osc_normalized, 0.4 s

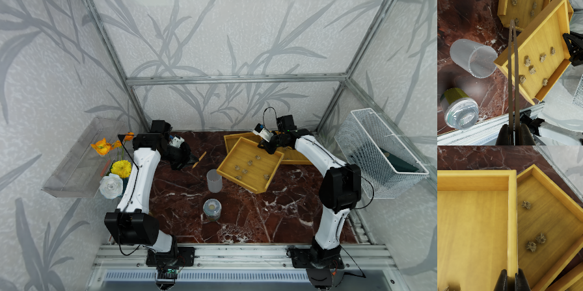R 471 -111 178, 41 54 -73, 84 -53 8, 9. L 300 193 285, 25 -63 -74, 29 -68 68, 8. Camera -125 69 888, 64 4 -76, 2 -100 -3

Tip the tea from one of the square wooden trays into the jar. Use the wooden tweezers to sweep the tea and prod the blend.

[0.264, 0.093, 0.044, 0.002, -0.058, -0.358, 1.00, 0.001, 0.002, 0.005, 0.003, 0.006, -0.001, 1.00]
